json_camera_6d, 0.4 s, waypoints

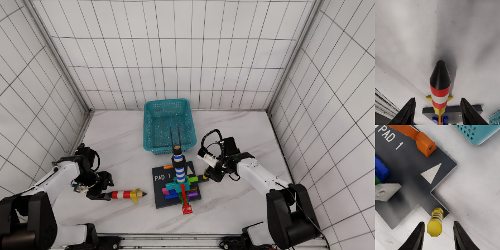R 96 210 872, -46 36 81, 55 -60 58, 37. L -337 288 835, 31 62 72, 0 -76 65, 55. Camera 886, 0 -65 -76
{"right": {"position": [0.096, 0.210, 0.872], "rotation": [-0.696, -0.714, -0.079, 0.551, -0.601, 0.579], "gripper": 0.037}, "left": {"position": [-0.337, 0.288, 0.835], "rotation": [-0.951, 0.203, 0.233, -0.002, -0.757, 0.653], "gripper": 0.055}}

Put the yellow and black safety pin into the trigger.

{"right": {"position": [0.090, 0.209, 0.873], "rotation": [-0.684, -0.724, -0.087, 0.552, -0.593, 0.587], "gripper": 0.038}, "left": {"position": [-0.337, 0.288, 0.835], "rotation": [-0.951, 0.204, 0.231, -0.004, -0.757, 0.654], "gripper": 0.056}}
